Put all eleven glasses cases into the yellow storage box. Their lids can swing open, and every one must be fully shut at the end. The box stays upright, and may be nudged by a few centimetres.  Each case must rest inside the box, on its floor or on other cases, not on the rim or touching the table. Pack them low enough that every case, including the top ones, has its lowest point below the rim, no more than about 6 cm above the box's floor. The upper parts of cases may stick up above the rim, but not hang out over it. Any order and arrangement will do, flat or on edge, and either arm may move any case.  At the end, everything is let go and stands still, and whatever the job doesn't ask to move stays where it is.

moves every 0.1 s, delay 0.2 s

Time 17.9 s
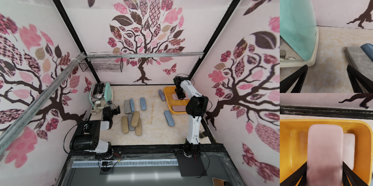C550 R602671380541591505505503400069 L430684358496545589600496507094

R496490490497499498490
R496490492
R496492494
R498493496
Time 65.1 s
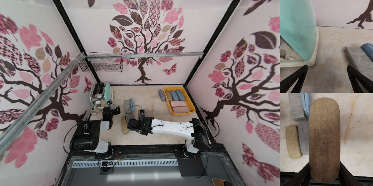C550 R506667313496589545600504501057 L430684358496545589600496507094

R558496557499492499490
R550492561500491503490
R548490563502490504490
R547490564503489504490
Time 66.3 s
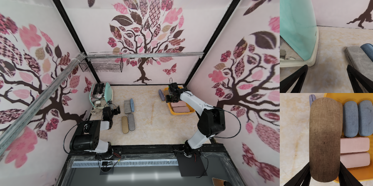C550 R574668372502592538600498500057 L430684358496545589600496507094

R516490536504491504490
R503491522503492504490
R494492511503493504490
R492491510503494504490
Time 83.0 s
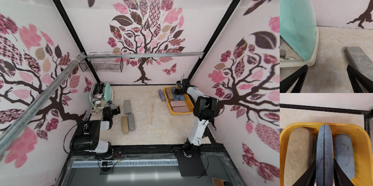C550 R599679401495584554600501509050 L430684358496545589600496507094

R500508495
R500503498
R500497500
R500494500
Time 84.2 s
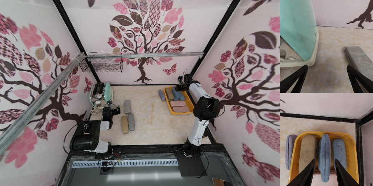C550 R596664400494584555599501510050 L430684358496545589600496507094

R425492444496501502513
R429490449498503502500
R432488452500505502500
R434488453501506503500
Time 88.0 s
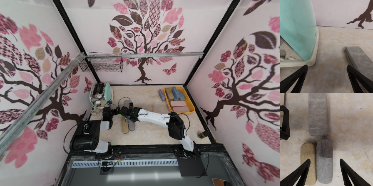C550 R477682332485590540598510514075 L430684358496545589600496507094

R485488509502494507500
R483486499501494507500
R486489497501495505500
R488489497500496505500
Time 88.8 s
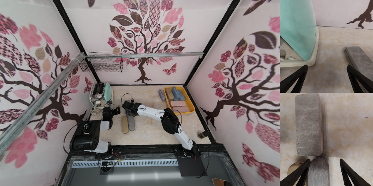C550 R476689344483590539598512514075 L430684358496545589600496507094

R496516500
R501526499
R503524498
R503518498
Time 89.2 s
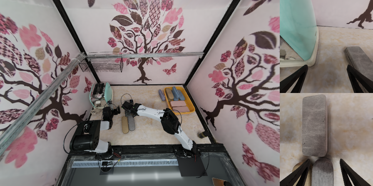C550 R474690344479589540597515516075 L430684358496545589600496507094

R504514490
R507514481
R510513473
R508503471
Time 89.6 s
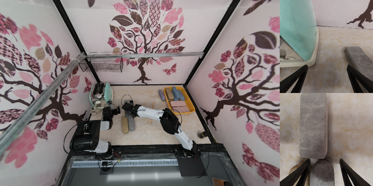C550 R474693343479589540597515517075 L430684358496545589600496507094

R506493482
R506493491500503502500
R505493500501503502500
R505493503501503502500
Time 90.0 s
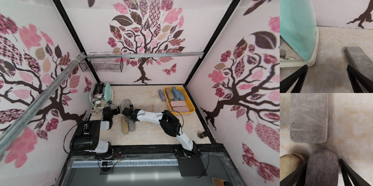C550 R475697334480590538597513520075 L430684358496545589600496507094

R505493503501503502500
R506493503501503502500
R505494502
R502495501
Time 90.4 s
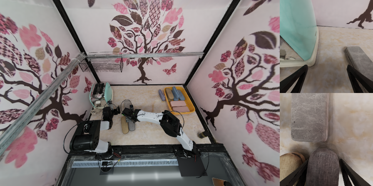C550 R475696334480590538597514519075 L430684358496545589600496507094

R501498501
R502501501
R502502501
R502501501
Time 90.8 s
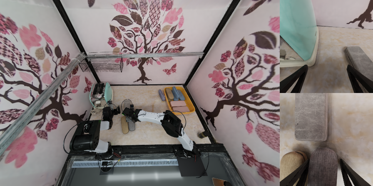C550 R475695334478589539597516518075 L430684358496545589600496507094

hold
R501500501500500499460
R501500500500500499460
R501501500500500499460
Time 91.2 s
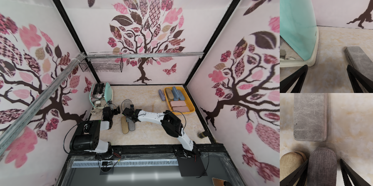C550 R475695334479589540597515518067 L430684358496545589600496507094

R501501500500500499460
R501501500500500499460
R501498500
R501496500
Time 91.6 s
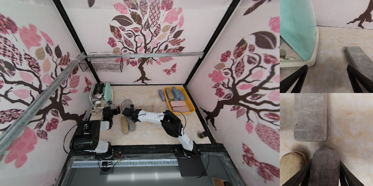C550 R475695334479589540597515517060 L430684358496545589600496507094

R501477500
R501459500
R501433501
R502413503
R523418508
R545435513500500499490
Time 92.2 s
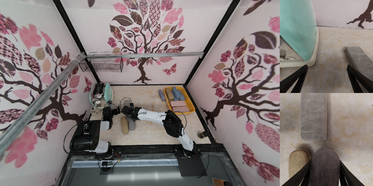C550 R475685334481590539598513517060 L430684358496545589600496507094

R574468520499500494490
R586493525498500492490
R588508524497498492490
R580506526498496496490
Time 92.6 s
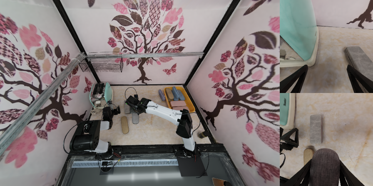C550 R494663341483589543598513513060 L430684358496545589600496507094

R572499528501494500490
R570495530502494501490
R570494531503493501490
R569496531503492500490
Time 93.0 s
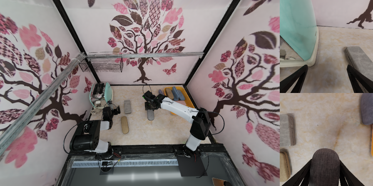C550 R525666349491591540599506509060 L430684358496545589600496507094

R570499530502492500490
R570500530502491499490
R570499530502491499490
R570499530502490499490
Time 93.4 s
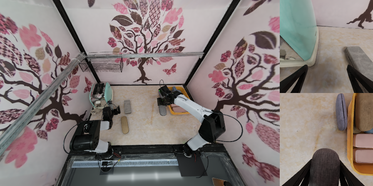C550 R553665359494591540600503506060 L430684358496545589600496507094

R565498528502490499490
R559498529503490499490
R537498526503490500490
R519500521502490501490
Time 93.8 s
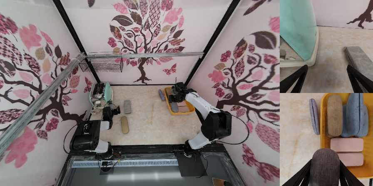C550 R577665365498591541600500505060 L430684358496545589600496507094

R502502514501491502490
R493501511501492503490
R491501509501494504490
R492501509501495504490
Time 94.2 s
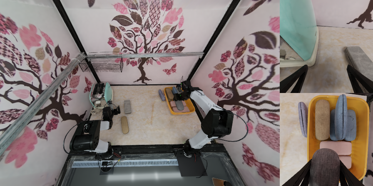C550 R587664369498591541600498509060 L430684358496545589600496507094

R493501509501496503490
R493501509501496503490
R495501507501497503490
R496501505501498502490
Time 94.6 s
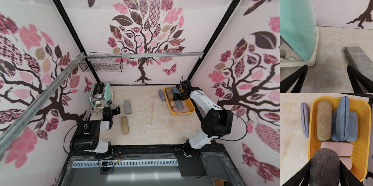C550 R586664370496591541599499511060 L430684358496545589600496507094

R498500504
R500499504
R500499503
R501499502
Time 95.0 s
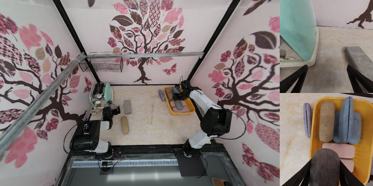C550 R585665371493591541599501514060 L430684358496545589600496507094

hold
hold
hold
hold
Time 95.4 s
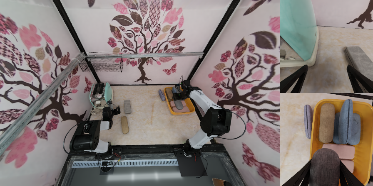C550 R585665371493590542599501514060 L430684358496545589600496507094

R501510504506501501490
R501519508512501501490
R501536507512501502490
R501541505511501502490
R500527509512501502490
R500517511510501501490
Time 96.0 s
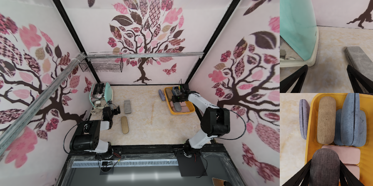C550 R585675371493589546599501514060 L430684358496545589600496507094

R500513507507501501490
R500515504504501501490
R500517497
R500516492
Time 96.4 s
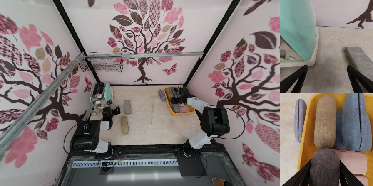C550 R585680375493584554599500513060 L430684358496545589600496507094

R500515488
R500514485
R500512485497501500514 L500496494496500500500
R501511485496501500514 L500492487493500500500
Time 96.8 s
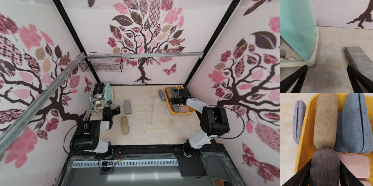C550 R585682375492582557599500514060 L430684358496545589600496507094

R501509485496501500513 L500482471483500500500
R501503488497501500500 L499475458474500500500
R501484488497501500500 L491475445465496499500
R501465488497501500500 L483486432456492498500
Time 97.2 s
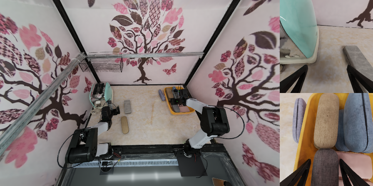C550 R585683374492582556599501514072 L430677354496549587600496507094

R492445488 L474502421448487496500
R482432489 L470506414446484494500
R456451480498501502500 L471506422454484494500
R433476470495500503500 L476507434463485494500
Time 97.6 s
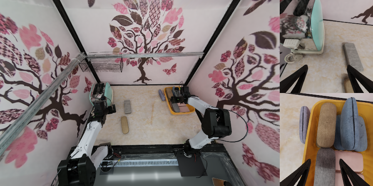C550 R585672375492582557599501514072 L424662343491570571599497516094

R418500464492501504520 L488514452473491495500
R418507465492503504520 L495513468482495497500
R422505470495506503511 L499508480490498498500
R423502475497507503500 L499503488494499500500
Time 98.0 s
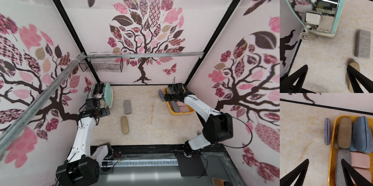C550 R561661370485581556598504521087 L417661327486588545595499531094

R423503479498508503500 L498500492496499500500
R424505480498508503500 L498500494497499501500
R425506480498508502500 L498499495
R425504480498508502500 L498499496
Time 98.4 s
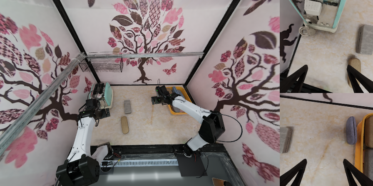C550 R528661362479581554597509523092 L417662324487591540595499532094

R425503480498508502500 L498498498
R426504480498508501500 L499499499
R427510479498507500500
R428516478498507499500
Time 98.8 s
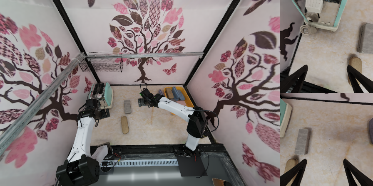C550 R497660356475580554596514523092 L417662323486591539595501533094

R435530479498506498500
R442541480498506497500
R467539486498506496500
R486530491499506495500
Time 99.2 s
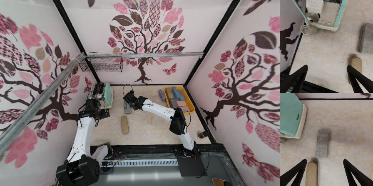C550 R472663352471579554595519523092 L417662323486591539594501533094

R502515495499506495500
R506503500501505497500
R507502500501504497500
R508506499501504496500
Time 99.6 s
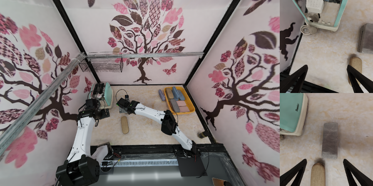C550 R463672348473581553596518522092 L417662323486591539594501533094

R508506499501504496500
R508506498501503496500
R507506498500502496500
R506506498500502497500
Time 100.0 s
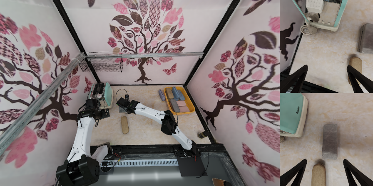C550 R464671349474580554596518520092 L417662323486591539594501533094

R505506498
R503506499
R501503498
hold
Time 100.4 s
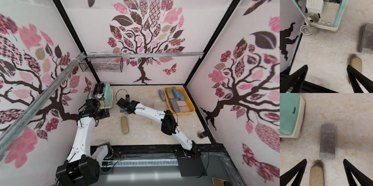C550 R466672349477580555597516518092 L417662323486591539594501533094

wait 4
R497517506500500499500
R496535513500500497500
R495554514
R496567514
R497556510
